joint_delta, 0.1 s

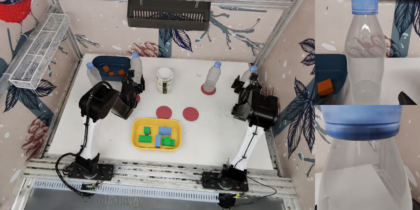R joints -16 126 54 69 0 0, 531 -460 111, 96 -28 -6, -28 -96 0, 90. L joints -23 123 49 72 -23 0, 504 161 113, 100 -1 -6, -1 -100 0, 72. Camera -192 -7 946, 53 3 -85, 7 -100 1

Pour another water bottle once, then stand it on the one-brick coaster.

R500500500500500500501 L500500500500500500501
